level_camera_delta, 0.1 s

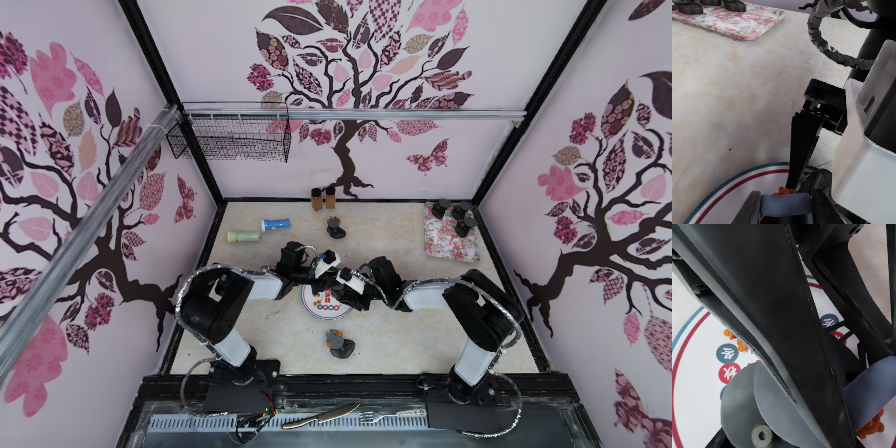R 37 850 395, -77 60 21, 28 3 96, 55. L 15 801 428, 90 40 17, 22 -7 -97, 29. Camera 903, 1 78 63, 100 -1 0

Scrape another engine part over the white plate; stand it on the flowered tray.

R494492500502497503459 L518495519503498498471
